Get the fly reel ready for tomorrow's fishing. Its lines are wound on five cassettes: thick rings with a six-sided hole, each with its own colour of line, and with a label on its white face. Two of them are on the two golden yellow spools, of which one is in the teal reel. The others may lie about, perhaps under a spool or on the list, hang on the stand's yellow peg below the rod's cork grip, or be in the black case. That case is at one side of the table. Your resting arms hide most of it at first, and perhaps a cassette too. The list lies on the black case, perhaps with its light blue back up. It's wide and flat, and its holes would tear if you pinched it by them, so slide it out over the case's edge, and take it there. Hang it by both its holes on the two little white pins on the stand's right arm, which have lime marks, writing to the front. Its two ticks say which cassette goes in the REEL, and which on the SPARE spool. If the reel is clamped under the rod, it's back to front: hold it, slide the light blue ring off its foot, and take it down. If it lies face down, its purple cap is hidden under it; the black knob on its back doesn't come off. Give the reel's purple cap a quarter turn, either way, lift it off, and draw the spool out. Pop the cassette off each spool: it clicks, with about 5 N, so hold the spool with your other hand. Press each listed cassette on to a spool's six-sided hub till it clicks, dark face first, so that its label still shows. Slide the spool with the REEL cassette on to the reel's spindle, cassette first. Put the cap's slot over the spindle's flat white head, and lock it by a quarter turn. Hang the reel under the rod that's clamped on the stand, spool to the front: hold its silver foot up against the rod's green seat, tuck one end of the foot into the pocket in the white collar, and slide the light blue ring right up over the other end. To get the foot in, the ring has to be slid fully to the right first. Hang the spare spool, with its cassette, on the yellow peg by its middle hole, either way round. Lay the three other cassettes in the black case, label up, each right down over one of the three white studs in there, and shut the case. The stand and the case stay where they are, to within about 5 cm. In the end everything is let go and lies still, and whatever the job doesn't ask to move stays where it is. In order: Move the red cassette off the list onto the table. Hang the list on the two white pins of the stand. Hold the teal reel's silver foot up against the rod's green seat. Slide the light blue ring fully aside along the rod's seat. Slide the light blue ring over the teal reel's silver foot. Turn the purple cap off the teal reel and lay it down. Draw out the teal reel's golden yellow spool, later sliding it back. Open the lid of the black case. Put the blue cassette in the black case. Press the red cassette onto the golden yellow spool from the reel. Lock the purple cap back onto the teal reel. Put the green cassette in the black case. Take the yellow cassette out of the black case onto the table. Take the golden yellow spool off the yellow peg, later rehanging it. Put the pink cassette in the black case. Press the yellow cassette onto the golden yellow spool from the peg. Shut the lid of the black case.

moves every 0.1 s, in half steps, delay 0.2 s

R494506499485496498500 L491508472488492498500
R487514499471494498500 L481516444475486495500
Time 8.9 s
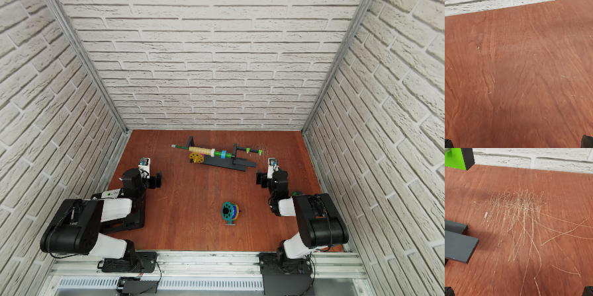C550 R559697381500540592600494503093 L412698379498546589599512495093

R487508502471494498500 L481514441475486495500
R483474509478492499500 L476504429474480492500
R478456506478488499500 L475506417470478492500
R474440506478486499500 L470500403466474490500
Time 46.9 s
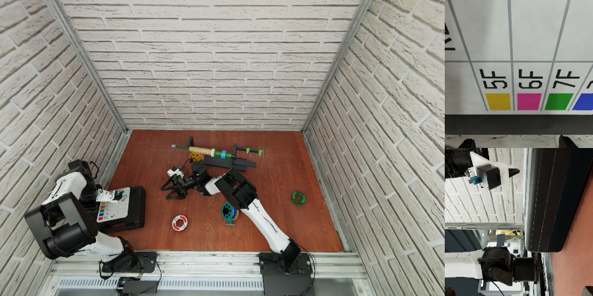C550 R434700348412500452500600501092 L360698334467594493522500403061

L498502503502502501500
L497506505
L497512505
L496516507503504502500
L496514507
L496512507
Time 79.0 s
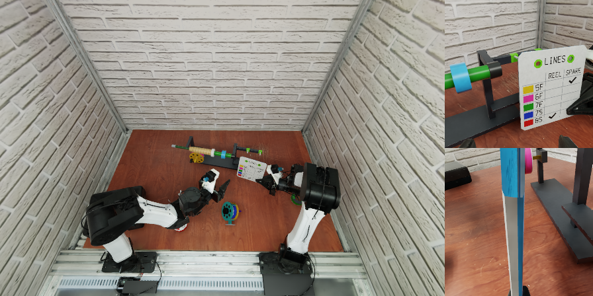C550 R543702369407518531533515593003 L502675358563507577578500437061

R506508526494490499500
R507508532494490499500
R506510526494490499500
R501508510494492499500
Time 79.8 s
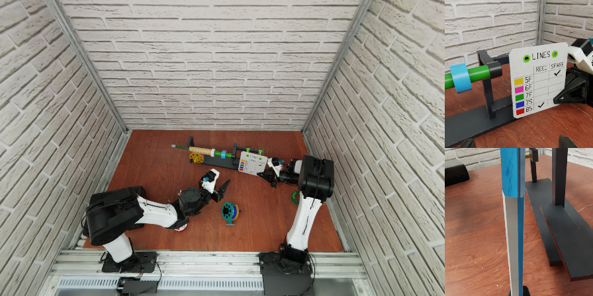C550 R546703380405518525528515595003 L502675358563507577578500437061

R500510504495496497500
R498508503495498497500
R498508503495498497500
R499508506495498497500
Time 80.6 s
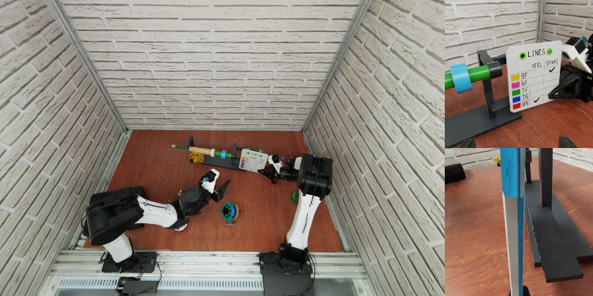C550 R547704384405518525527513595003 L502675358563507577578500437061

R497508494492500498500
R495510493493498496500
R495508493495498497500
R497506494
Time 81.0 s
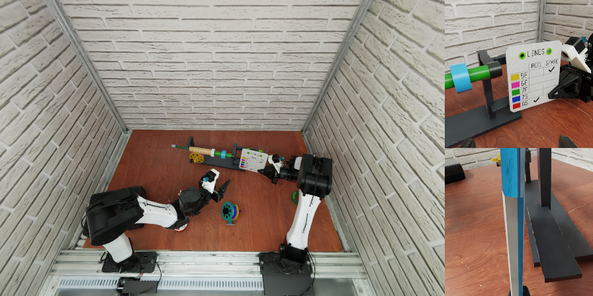C550 R547704384405518525528513595003 L502675358563507577578500437061

R498504495
R498504495
R497502496
R497502496
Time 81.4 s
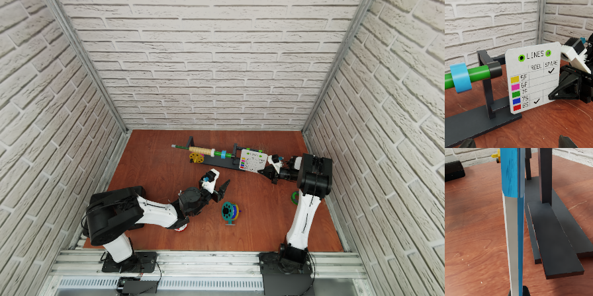C550 R547704384405520524527514595003 L502675358563507577578500437061

hold
hold
hold
hold
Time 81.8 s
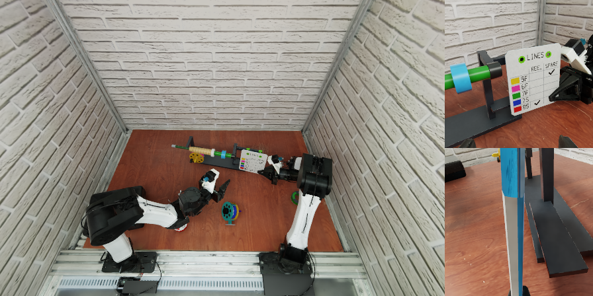C550 R547705383405520524527515595003 L502675358563507577578500437061

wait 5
R497500501
R496502503
R495502502
R495500504
R500498504
R502496505
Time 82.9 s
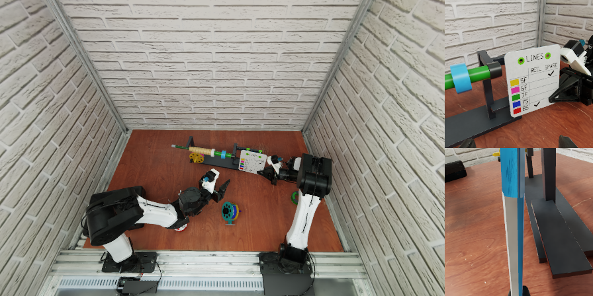C550 R546706383405520524527516595003 L502675358563507577578500437061

R502496505
R502496505
R502496505
R503494504
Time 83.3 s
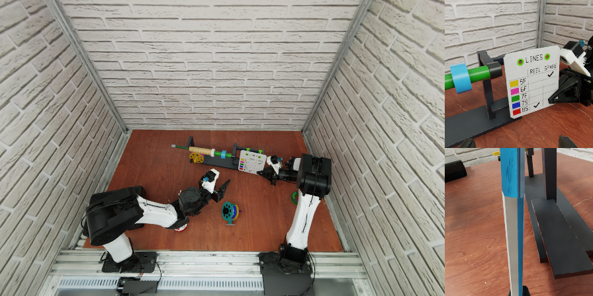C550 R546706383405520524527516595003 L502675358563507577578500437061

R501494503
R501494503
R501496503
R501496503
R501494503
R501496503
R501496503
R501496503
R502496501
R501496503
R502496501
R502496501
R502496501
R502496501
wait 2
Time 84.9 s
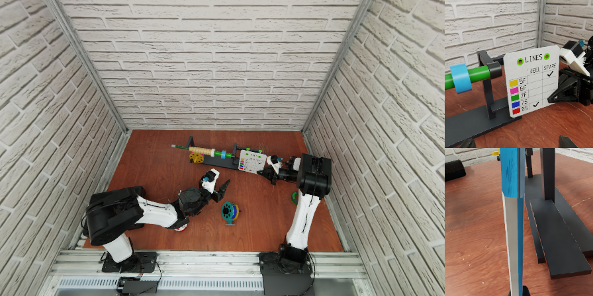C550 R546706383405520524527515595003 L502675358563507577578500437061

hold
hold
hold
hold
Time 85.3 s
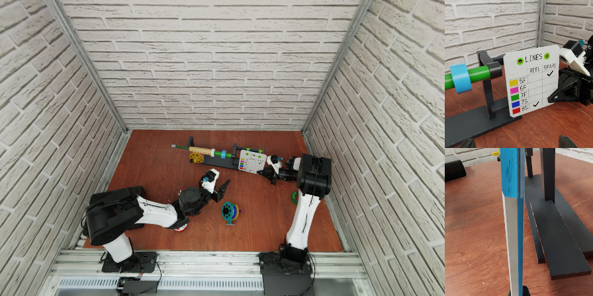C550 R546705383405520524527516595003 L502675358563507577578500437061

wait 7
R499498502
R499496502499500502500
R499496502
R501494503
hold
hold
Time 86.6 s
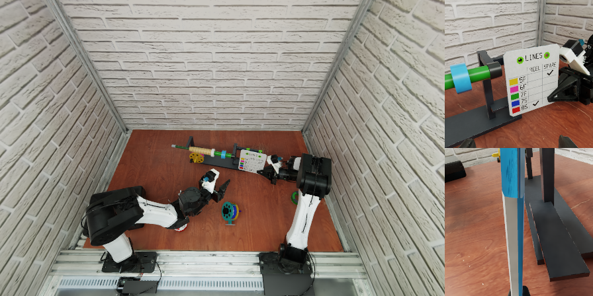C550 R546705384405519524527515595003 L502675358563507577578500437061

hold
hold
hold
R500502500
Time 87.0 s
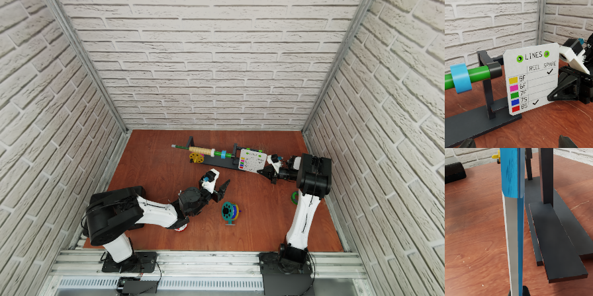C550 R546705384405519524527516595003 L502675358563507577578500437061

R501504503
R502504505
R502506508
R501508510
R502508513
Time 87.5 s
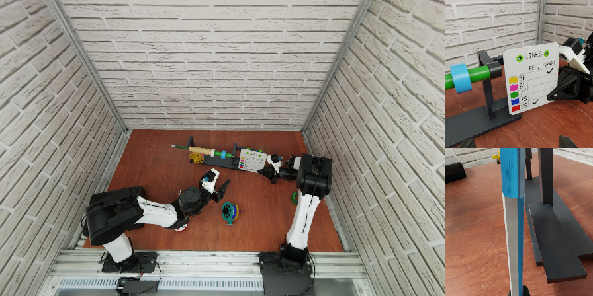C550 R546704384405520524527515595003 L502675358563507577578500437061

R503508515
R500500500500500500500
R500500500500500500500
hold
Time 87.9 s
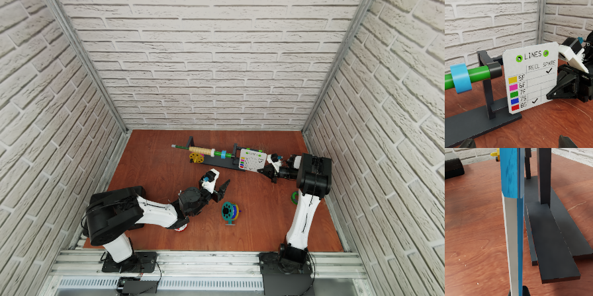C550 R546704385405521524527512596003 L502675358563507577578500437061

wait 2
R497500496495500504500
R498502495493502505500
R497504494493502505500
R497504496493502505500
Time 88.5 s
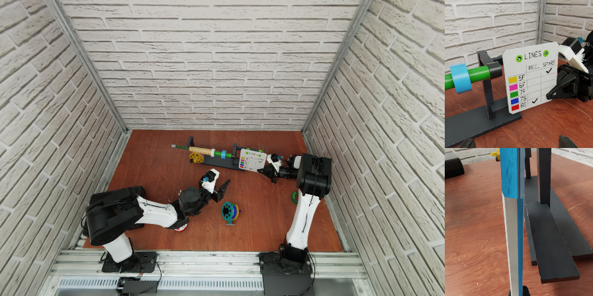C550 R546704385405521524527513596003 L502675358563507577578500437061

R497506498493502505500
R499506502495500504500
R499506506495500504500
R501506510
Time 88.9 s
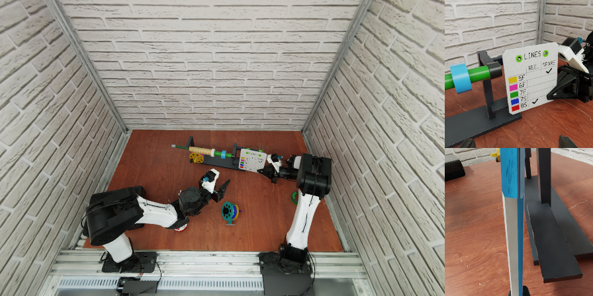C550 R546704385405520524527515595003 L502675358563507577578500437061

R501508514
R502508517
R503508520495502504500
R500508516495502504500
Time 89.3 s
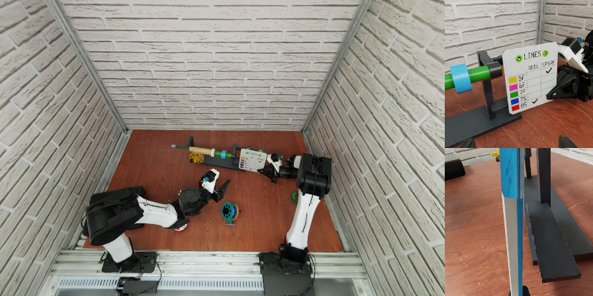C550 R547705385405521523527514595003 L502675358563507577578500437061

R499506511494502506500
R499506511496502507500
R499506511497502505500
R499506511
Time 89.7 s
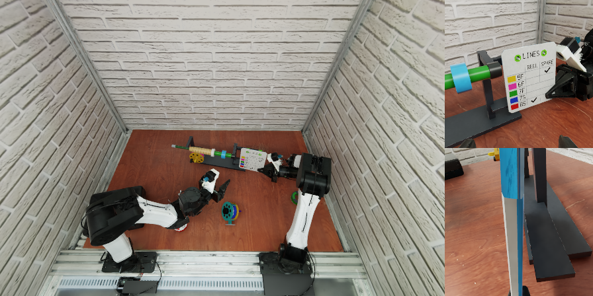C550 R547705386405521523527516595003 L502675358563507577578500437061

R500506509
R498506508
R498506503
R497504501
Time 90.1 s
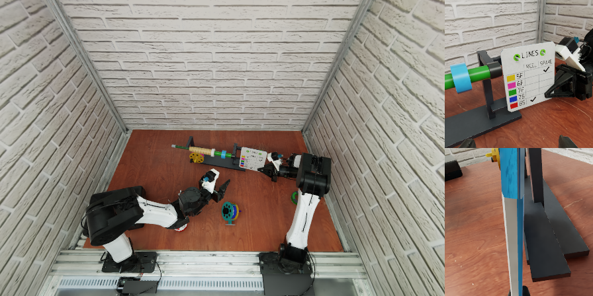C550 R547705387405520524528516595003 L502675358563507577578500437061

hold
hold
hold
hold
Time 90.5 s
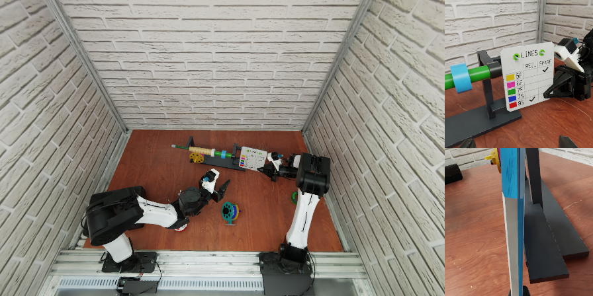C550 R547705387405519524527517595003 L502675358563507577578500437061

R500502500501498498520
R500502500501498498520
R499504497499498497513
R497512489495498497500
R498514487493498496500
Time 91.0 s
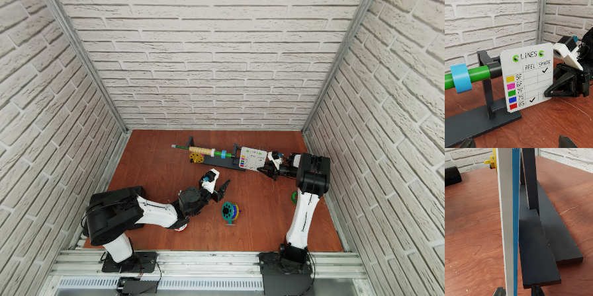C550 R547704389405517525527514595021 L502675358563507577578500437061

R498514487493500496500
R499514490495500497500
R499512493
R507506499
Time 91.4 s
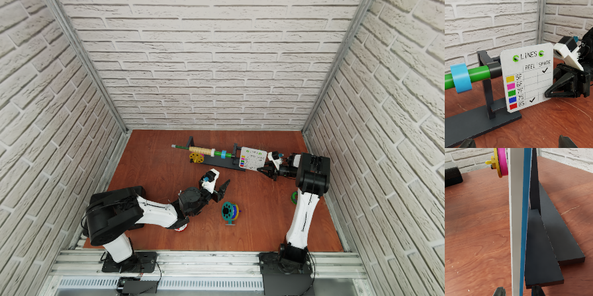C550 R547705388404517524527517595021 L502675358563507577578500437061

R513502501500504496500
R525498500502508497500
R533496498502512497500
R530492501504510497500
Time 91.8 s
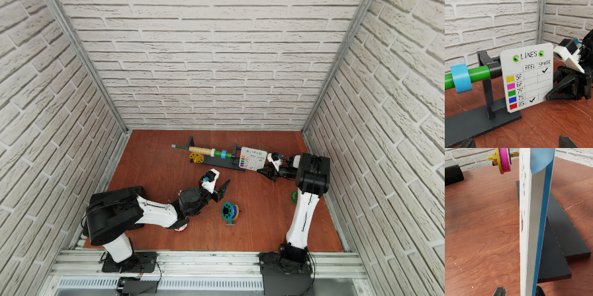C550 R547706387405518524527518595021 L502675358563507577578500437061

R534482505506512497500
R532472509509510496500
R529470505509510496500
R526470508509508496500
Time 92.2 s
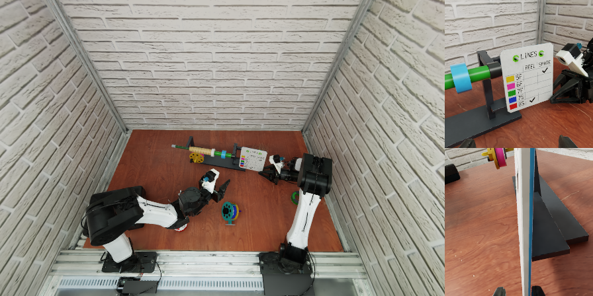C550 R550708385406519528531521593021 L502675358563507577578500437061

R525472505509508496500
R525474505508508498500
R527472501506508497500
R527472501508508498500
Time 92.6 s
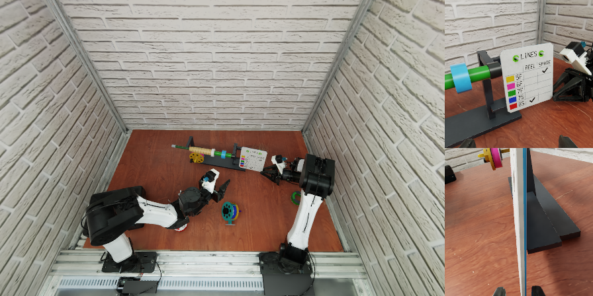C550 R552707385407519530534520592021 L502675358563507577578500437061

R521472503509506496500
R515472502508506498500
R511474504508504498500
R512474507509504496500
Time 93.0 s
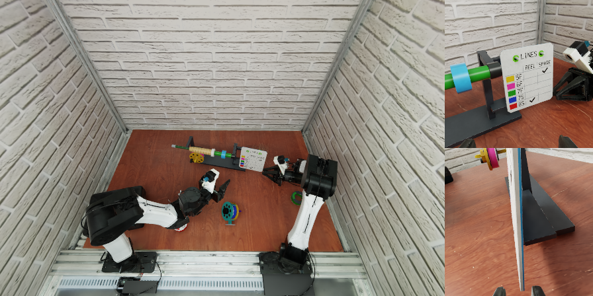C550 R554707385407519532536521591021 L502675358563507577578500437061

R513472510509504496500
R511472509509502496500
R510476506508502498500
R507488504
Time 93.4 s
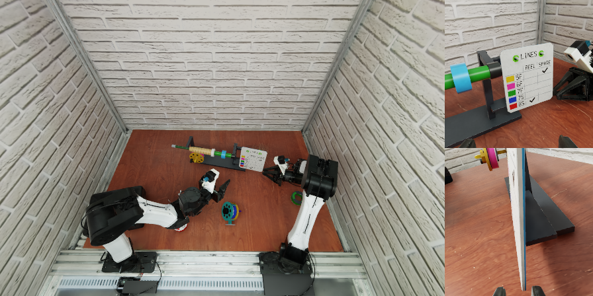C550 R555705385408519534537519591021 L502675358563507577578500437061

R503496502
hold
hold
hold
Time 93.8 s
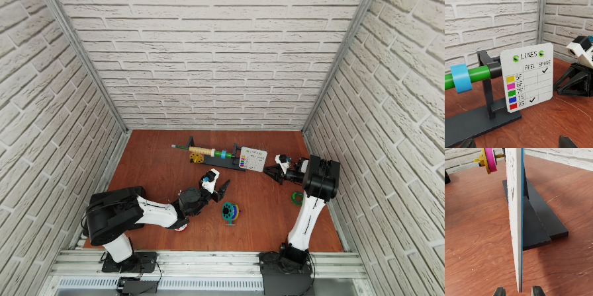C550 R555704385408519535538517591021 L502675358563507577578500437061

hold
hold
hold
hold
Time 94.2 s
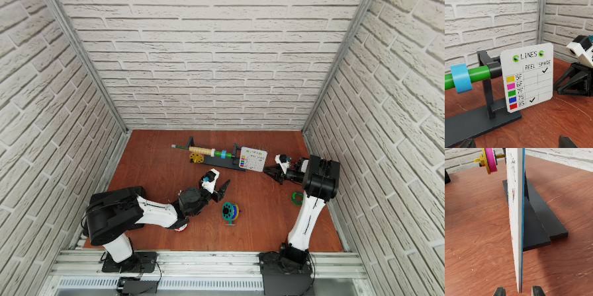C550 R556704385408519534538517591021 L502675358563507577578500437061

hold
R506498501501510494535 L490508510499508513533
R514496503502522488535 L478516519497516526533
R516482488502532488519 L455514532495520534518
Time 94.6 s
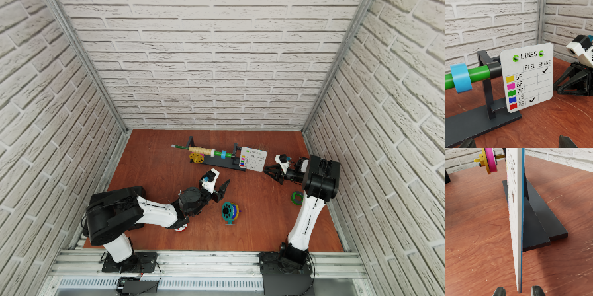C550 R556704385408519535538517591037 L502675358563507577577500436075

R519468487504538489500 L433516541491518536500
R520464493506540490500 L436520533489520535500
R513466482504540493500 L435526518488522534500
R508466474504538497500 L434528511487522532500
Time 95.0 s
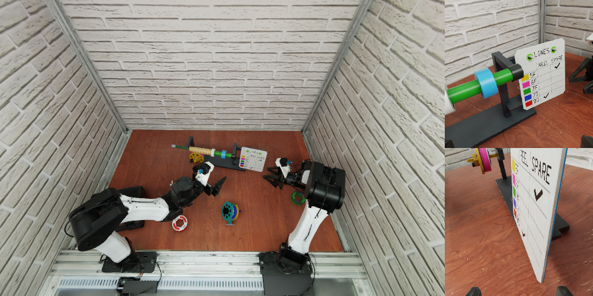C550 R556701378415523547552517584056 L492672366566515574574508433092

R503468463503538499500 L430522506486522529500
R492472466501530489500 L426514497485520523500
R480478466498522478500 L425512487484522521500
R472484468495516472500 L425508483483522518500
